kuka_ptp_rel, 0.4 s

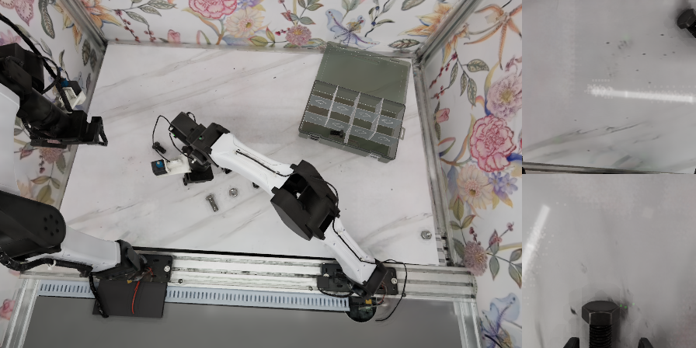R joints 56 139 117 -48 -22 -51, 260 183 43, -14 47 -87, 94 34 3, 36. L joints 19 98 97 -89 0 14, 280 402 198, -1 0 -100, 10 -100 0, 95. Camera 30 -35 792, 31 1 -95, 5 -100 0

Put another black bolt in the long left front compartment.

R: PTP_REL {A1 -0.05, A2 0.21, A3 0.24, A4 -0.28, A5 -0.15, A6 -0.42}
R: GRIP(37.0)
